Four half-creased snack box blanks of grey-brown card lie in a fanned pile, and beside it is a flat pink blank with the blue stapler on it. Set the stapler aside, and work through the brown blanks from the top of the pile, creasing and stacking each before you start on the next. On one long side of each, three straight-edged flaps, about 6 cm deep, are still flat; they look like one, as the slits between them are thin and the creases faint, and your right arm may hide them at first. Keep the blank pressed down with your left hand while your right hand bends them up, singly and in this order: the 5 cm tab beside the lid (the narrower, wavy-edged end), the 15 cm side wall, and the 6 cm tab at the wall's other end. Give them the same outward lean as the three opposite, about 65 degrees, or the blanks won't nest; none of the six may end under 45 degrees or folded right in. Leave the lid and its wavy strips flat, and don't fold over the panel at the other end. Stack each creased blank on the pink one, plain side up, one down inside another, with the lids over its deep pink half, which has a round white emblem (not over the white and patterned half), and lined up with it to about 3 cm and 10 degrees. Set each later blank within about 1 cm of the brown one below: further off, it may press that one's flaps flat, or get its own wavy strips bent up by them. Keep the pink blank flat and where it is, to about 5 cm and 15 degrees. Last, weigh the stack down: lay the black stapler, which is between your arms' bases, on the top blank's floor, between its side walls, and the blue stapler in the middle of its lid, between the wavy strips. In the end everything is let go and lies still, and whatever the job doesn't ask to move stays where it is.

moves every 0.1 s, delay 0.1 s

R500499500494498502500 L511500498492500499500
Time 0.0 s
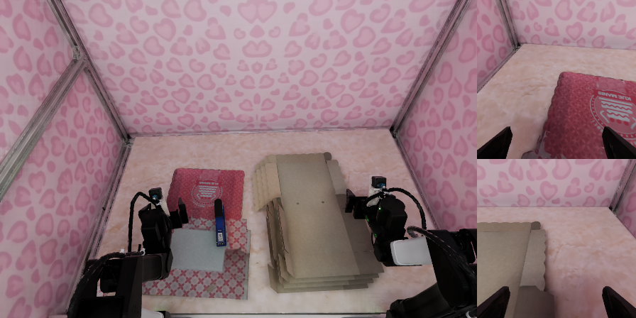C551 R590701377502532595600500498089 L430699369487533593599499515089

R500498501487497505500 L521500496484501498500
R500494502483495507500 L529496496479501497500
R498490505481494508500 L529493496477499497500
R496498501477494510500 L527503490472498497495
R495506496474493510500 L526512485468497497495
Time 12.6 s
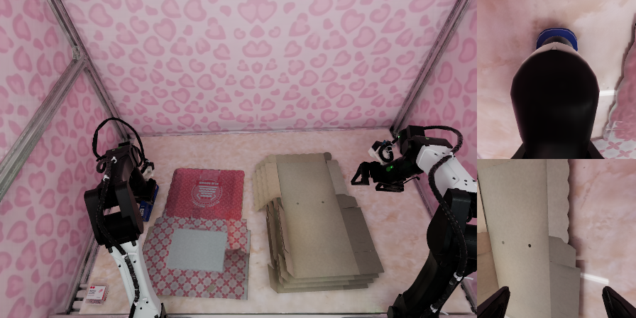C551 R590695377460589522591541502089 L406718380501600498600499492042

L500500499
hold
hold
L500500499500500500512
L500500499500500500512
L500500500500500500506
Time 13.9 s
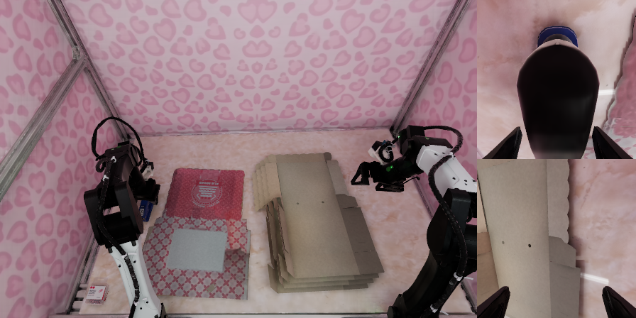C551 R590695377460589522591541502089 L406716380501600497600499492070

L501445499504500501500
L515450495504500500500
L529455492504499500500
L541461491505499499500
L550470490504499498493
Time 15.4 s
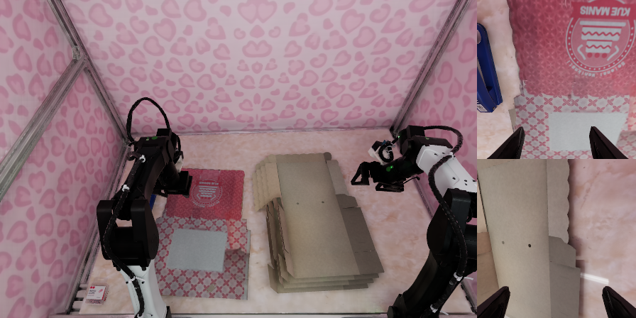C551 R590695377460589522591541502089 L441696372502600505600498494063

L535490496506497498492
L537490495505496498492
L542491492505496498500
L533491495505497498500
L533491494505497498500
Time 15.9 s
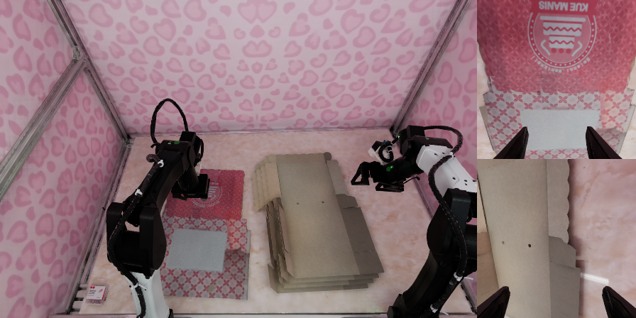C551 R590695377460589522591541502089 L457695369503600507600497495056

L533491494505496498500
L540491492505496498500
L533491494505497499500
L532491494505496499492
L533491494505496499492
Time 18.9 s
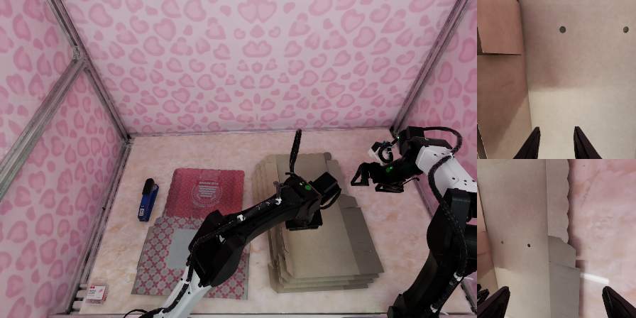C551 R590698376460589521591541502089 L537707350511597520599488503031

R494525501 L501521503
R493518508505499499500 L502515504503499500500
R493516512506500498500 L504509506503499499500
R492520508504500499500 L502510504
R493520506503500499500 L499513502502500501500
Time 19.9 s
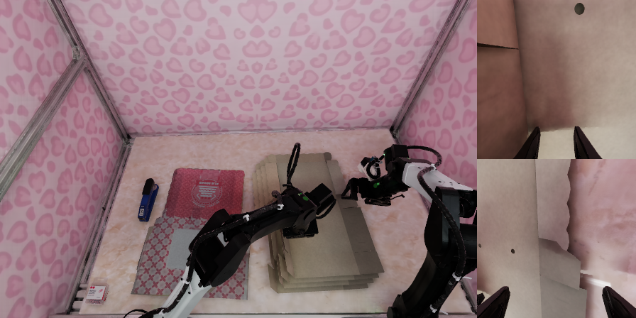C551 R585712375460589522591541503089 L536718349510598519599489503031

R497515502 L496514501500500503500
R498514502 L495514500500500503500
R498513502 L496513500500500504500
R499512501 L496512500500500504500
R499511501 L496511500500500503500
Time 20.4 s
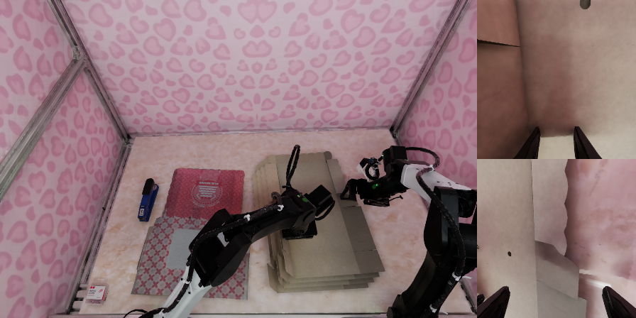C551 R585713375460589523591541503089 L535719349510598519599490503031

R499511501 L496512500500500503500
R499511501 L496512500500500504500
R499509501 L496511500500500503500
R499505500 L496511500500500503500
L496510500500500503500
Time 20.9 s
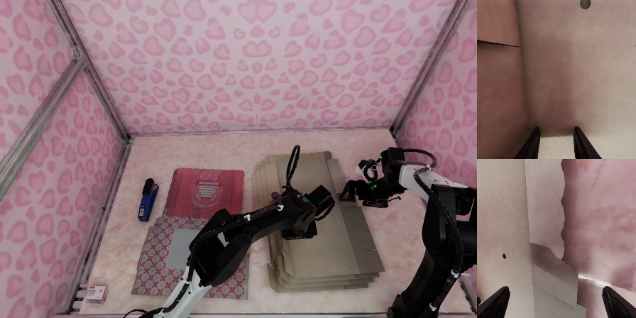C551 R585715375460589521591540503089 L535719349509598519599490503031

L496510500500500503500
L496510500500500503500
R495499501 L498509500500500503500
R490498501 L500509500500500503500
R486498502 L500509500500500503500
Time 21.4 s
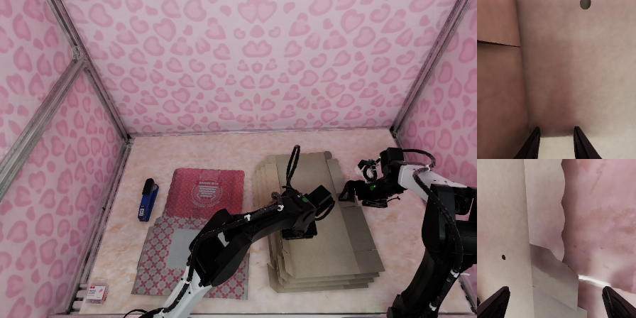C551 R584716375460589521591540503089 L535719349509598519599490503031

R486497502 L500509500
R486497502 L500508500
R487497501 L500508500
R490495501 L500508500
R494492501 L500508500
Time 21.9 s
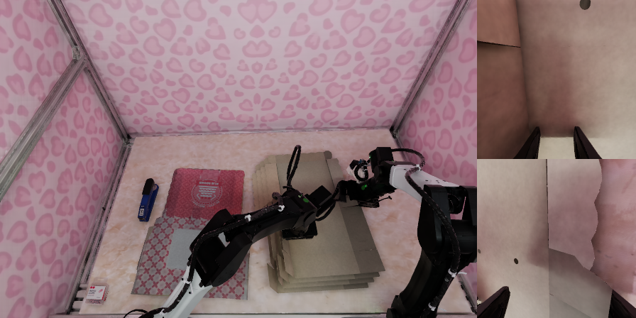C551 R578716375460589520591540504089 L535720349509598519600491503031

R497487502501501501500 L500508500
R499484502501501502500 L500508500
R495476502502500504500 L500508500
R491469502502500506500 L500508500
R486462503503500507500 L500508500
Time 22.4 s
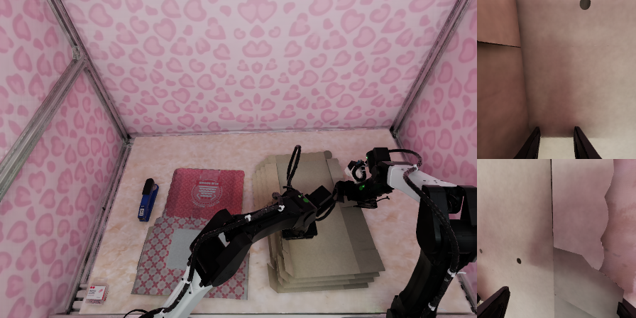C551 R576716375460590518591541502089 L535720349508598519600491503031

R482458504503500509500 L500508500
R479459504504500509500 L500508500
R477462504504499510500 L500508500
R480468503503499508500 L500508500
R485472503503499507500 L500508500
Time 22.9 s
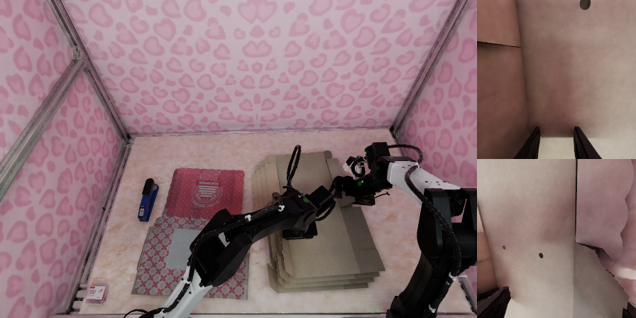C551 R573710375456588518590544501089 L535720349508598519600491503031

R489474504504500505500 L500508500
R492476504504500504500 L500508500
R493477504505500504500 L500508500
R495478505505499504500 L500508500
R510480500504499503500 L500508500
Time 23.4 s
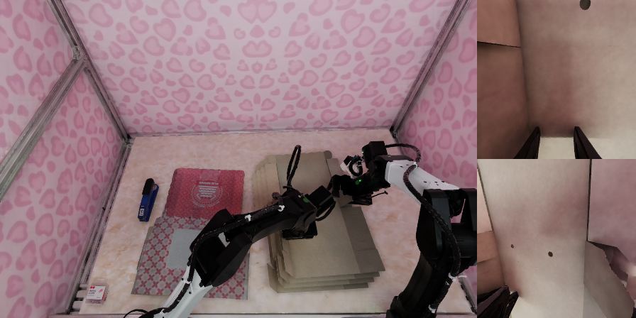C551 R570708374454587517589547500089 L535720349508598519600491503031

R524481494503499502500 L500508500
R524483494503499501500 L500508500
R528489487503499499500 L500508500
R527494479504497497500 L500508500
R530499470504496496500 L500508500
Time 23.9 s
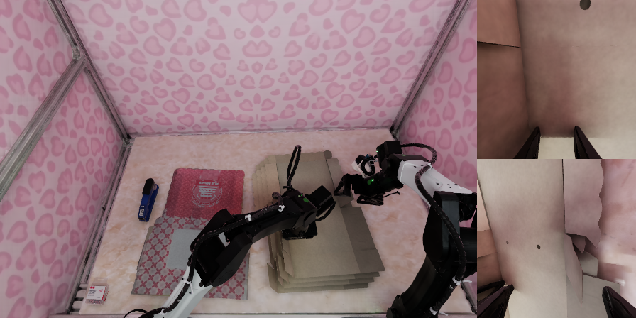C551 R577706373454587520588547498089 L535720349508598520600491503031

R523500476503497496500 L500508500
R521504474504497495500 L500508500
R519508471505497493500 L500508500
R521511466505497492500 L500508500
R514513477507498494500 L500508500
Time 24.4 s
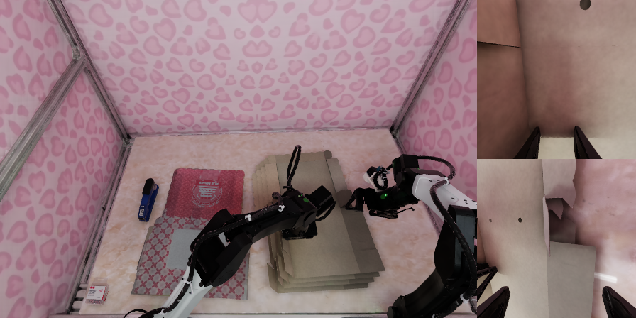C551 R585707362457588521590544501089 L535720349508598520600491503031

R506514488507498495500 L500508500
R499515495506497497500 L500508500
R498513498504498497500 L500508500
R498509499503498498500 L500508500
R498508498501499498500 L500508500
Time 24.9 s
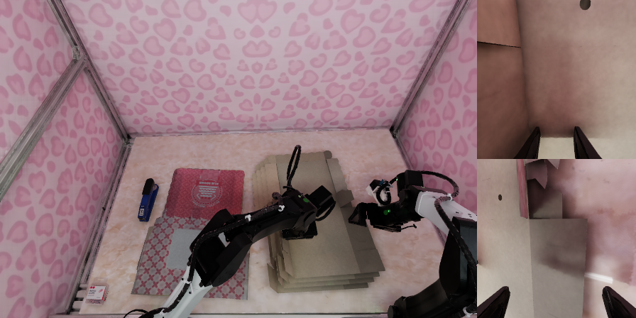C551 R587714354459588524591541503089 L535720349508598520600491503031

R499507497 L500508500
R498508496499499499500 L500508500
R499509495 L500508500
R498509494498500499500 L500508500
R499510494 L500508500
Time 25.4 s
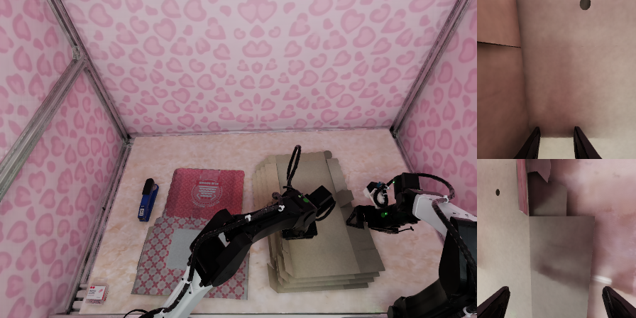C551 R585716353459588523591541504089 L535720349508598520600491503031

R499507496 L500508500
R501506498 L500508500
R502505498 L500508500
R502505497 L500508500
R502505497 L500508500
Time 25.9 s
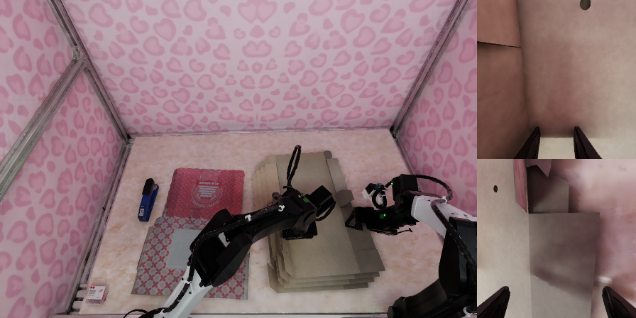C551 R585717353459588523591541504089 L535720349508598520600491503031

R502505497 L500508500
R501504497 L500508500
R501504498 L500508500
R501503498 L500508500
L500508500
L500508500
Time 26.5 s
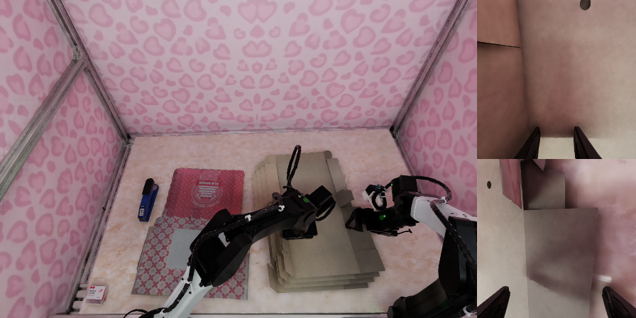C551 R585718352460589522592540504089 L535720349508598520600491503031

L500508500
L500508500
R498482501496500502500 L500508500
R496464501493500504500 L500508500
R494463515495500504500 L500508500
R491470526499500504500 L500508500
R486484528499500505500 L500508500
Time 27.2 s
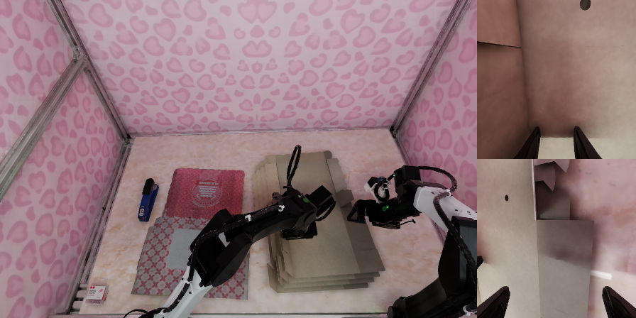C551 R585710356460589521591540503089 L535720349508598520600491503031

R484489530499500506500 L500508500
R484485538501500506500 L500508500
R484482544503500506500 L500508500
R483481546503500507500 L500508499
R485484533502500506500 L500508500
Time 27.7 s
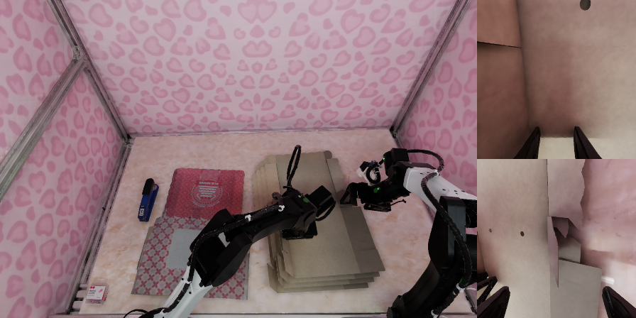C551 R582708370458588520590543503089 L535720349508598520600491503031

R474485519502500507500 L500508500
R462485506501500508500 L500508500
R459483502501500507500 L500508500
R465481501501501506500 L500508499
R478482501502502505500 L500508499
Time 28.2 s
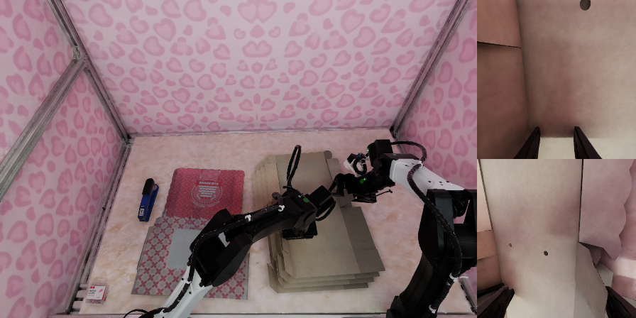C551 R573707375454587519589546504089 L535720349508598520600491503031

R486482502503502504500 L500508500
R491482503504501504500 L500508500
R492482503504500503500 L500508500
R493483503504500503500 L500508499
R494484503504499503500 L500508499
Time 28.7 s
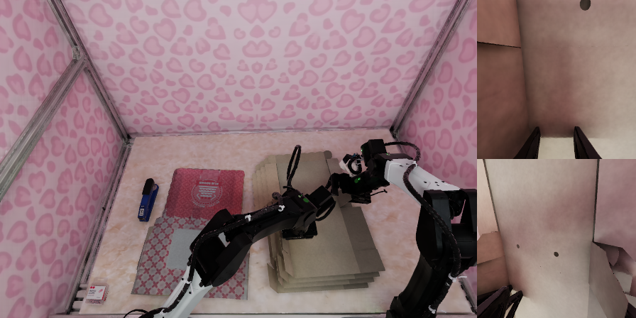C551 R568707375453587518588547500089 L535720349508598520600491503031

R508485498503499502500 L500508500
R522486492503499501500 L500508499
R522486491502499502500 L500508500
R526488484503498500500 L500508500
R525490477505497499500 L500508499
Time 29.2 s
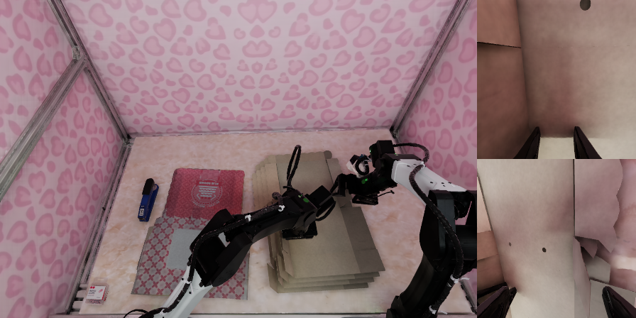C551 R575707374455587518589546498089 L535720349508598520600491503031

R517490479505496499500 L500508500
R518492477505496498500 L500508499
R522494477506496496500 L500508499
R518496480505496496500 L500508500
R519498480507497495500 L500508499
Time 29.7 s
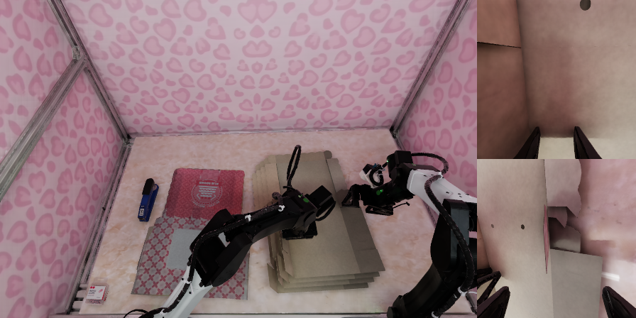C551 R584708364457588519590544499089 L535720349508598520600491503031

R517500480509496494500 L500508499
R513500482508497495500 L500508499
R506503490508497496500 L500508499
R498506498509497497500 L500508499
R496508499508498498500 L500508499
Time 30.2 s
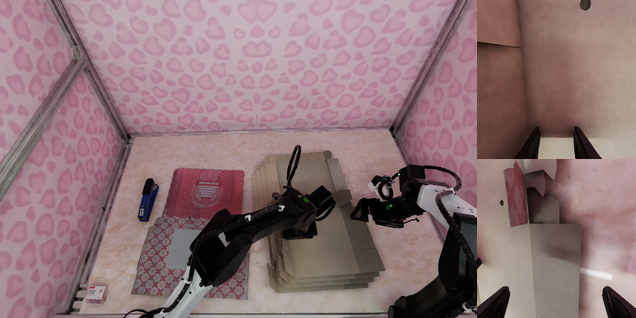C551 R588712355460589521591541501089 L535720349508598520600491503031

R496506500506498498500 L500508499
R496501503505498499500 L500508499
R495500503504499499500 L500508499
R496501500502499500500 L500508499
R495502499 L500508499
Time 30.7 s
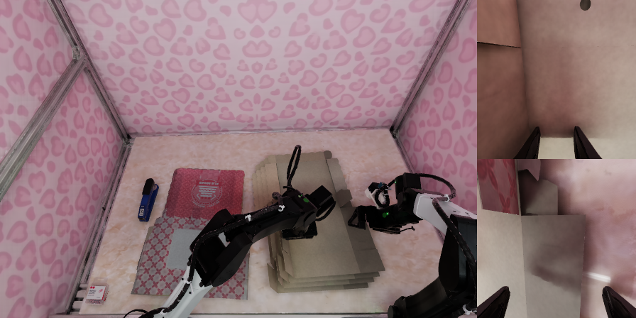C551 R587716353460589522592540503089 L535720349508598520600491503031

R496502499500500500500 L500508499
R495503498 L500508499
R495503498499500500500 L500508499
R497502498 L500508499
L500508499
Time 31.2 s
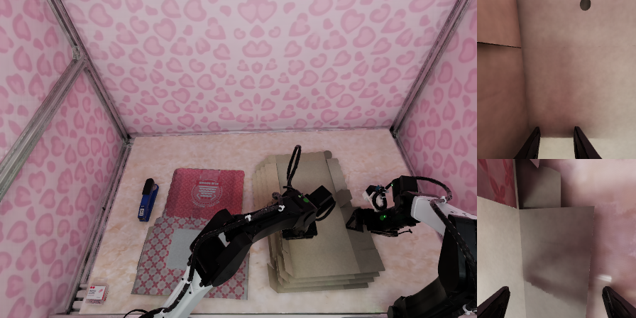C551 R586718352460589521592540503089 L535720349508598520600491503031

L500508499
L500508499
L500508499
L500508499
L500508499
L500508499
R494497500 L500508499
R490493500 L500508499
R484493499 L500508499
R480493499 L500508499
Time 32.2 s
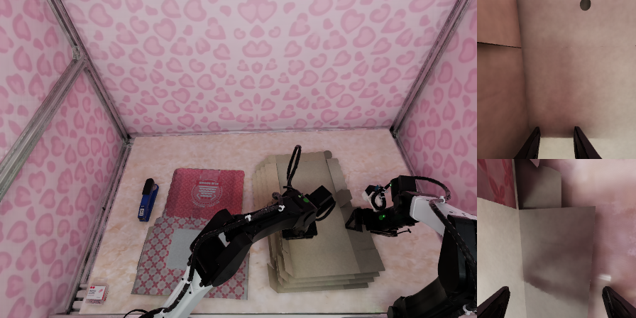C551 R585719352461590521592539503089 L535720349508598520600491503031

R484491499 L500508499
R490489500 L500508499
R495483502502501502500 L500508499
R497478502502501503500 L500508499
R493471501502501505500 L500508499
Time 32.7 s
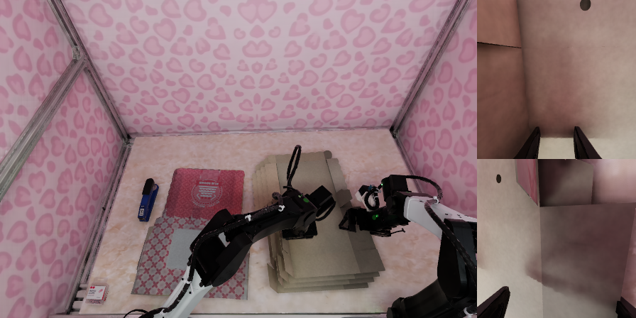C551 R580718351460590520592540503089 L535720349508598520600491503031

R488464501502501506500 L500508499
R482460502502500508500 L500508499
R478460502501500509500 L500508499
R472463501501499510500 L500508499
R467465500501499510500 L500508499
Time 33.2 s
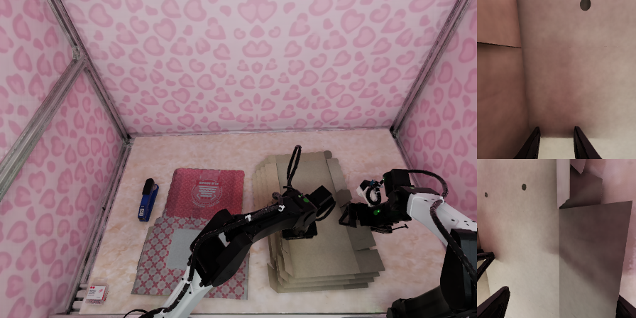C551 R577709351458589520591542502089 L535720349508598520600491503031

R472471500502499508500 L500508499
R479475501502500507500 L500508499
R487479503502501505500 L500508499
R491481504503501504500 L500508499
R492482505504500504500 L500508499
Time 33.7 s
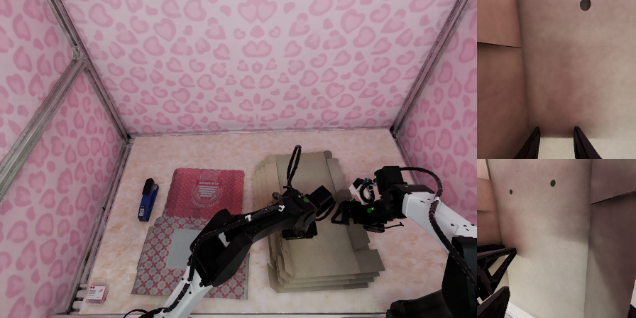C551 R570706350454587518589547501089 L535720349508598520600491503031

R494483506504500504500 L500508499
R508485498502499503500 L500508499
R521487491500499503500 L500508499
R522488490 L500508499
R523493482501498500500 L500508499
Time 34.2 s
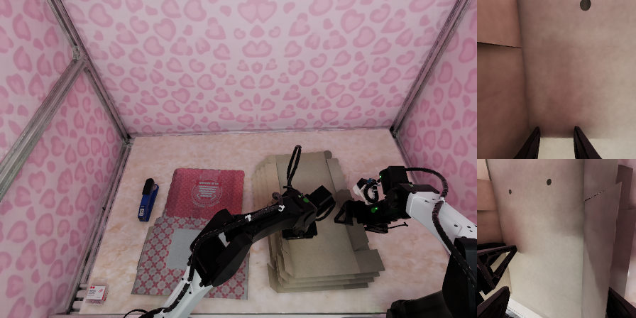C551 R574704349453587518588548498089 L535720349508598520600491503031

R521496475503496498500 L500508499
R518498474503495498500 L500508499
R519505467501496498500 L500508499
R518510463500495497500 L500508499
R515511465500496497500 L500508499
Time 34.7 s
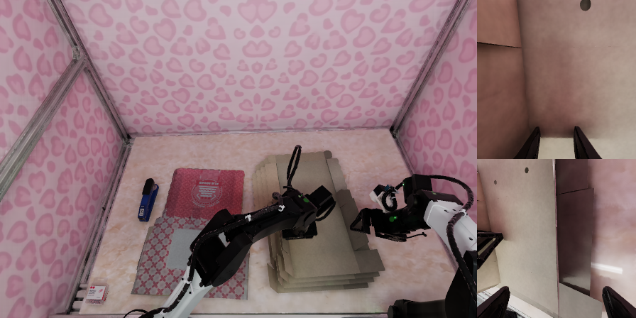C551 R583704341456587520589545499089 L535720349508598520600491503031

R515512465502495495500 L500508499
R515514467504495494500 L500508499
R513513471503496494500 L500508499
R505516479504496495500 L500508499
R498518488505496496500 L500508499
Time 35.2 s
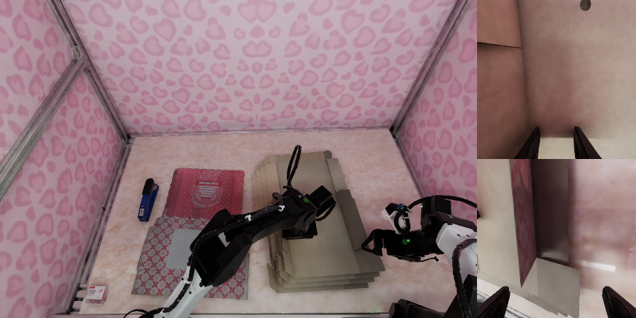C551 R589708330460588524591542500089 L535720349508598520600491503031

R496519491504497497500 L500508499
R497516495503497498500 L500508499
R498512498501498498500 L500508499
R497511497 L500508499
R497510495498498499500 L500508499
